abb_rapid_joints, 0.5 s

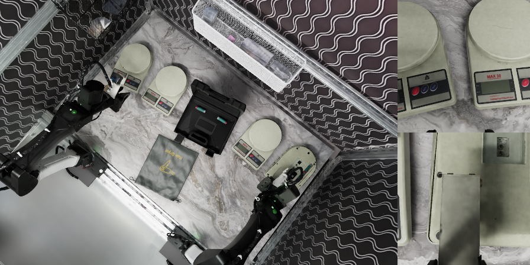R joints -13 106 78 -33 -4 -8, 447 -392 92, 47 -4 -88, -6 -100 1, 28. L joints 4 67 45 -23 3 3, 336 321 152, 70 1 -71, 1 -100 0, 35. Camera 309 -103 1096, 10 8 -99, 64 -77 0
T_ROB_R: MoveAbsJ [-13.0,106.4,78.3,-33.4,-4.0,-8.3], vmax, fine, tool0;
T_ROB_R: g_MoveTo 28.0;
T_ROB_L: MoveAbsJ [3.8,67.3,44.6,-22.6,3.3,2.7], vmax, fine, tool0;
T_ROB_L: g_MoveTo 34.6;

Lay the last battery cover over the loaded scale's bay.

T_ROB_R: MoveAbsJ [-21.6,130.9,112.7,-40.5,-10.4,-16.6], vmax, fine, tool0;
T_ROB_R: g_MoveTo 23.3;
T_ROB_L: g_MoveTo 35.2;
